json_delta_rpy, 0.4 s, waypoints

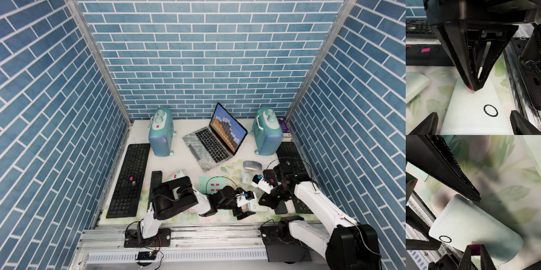R 129 -222 67, -2 43 -90, 67 -66 -33, 11. L 127 -171 56, 7 -92 -39, -100 -7 0, 79. Camera -129 64 884, 64 -1 -77, -2 -100 0

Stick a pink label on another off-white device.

{"right": {"position": {"x": -2.2, "y": 2.5, "z": -10.4}, "rotation": {"roll": -0.1, "pitch": 0.7, "yaw": 0.1}, "grip": 0.00}, "left": {"position": {"x": -0.2, "y": 0.5, "z": -1.1}, "rotation": {"roll": 0.3, "pitch": 0.1, "yaw": 0.0}, "grip": 0.61}}
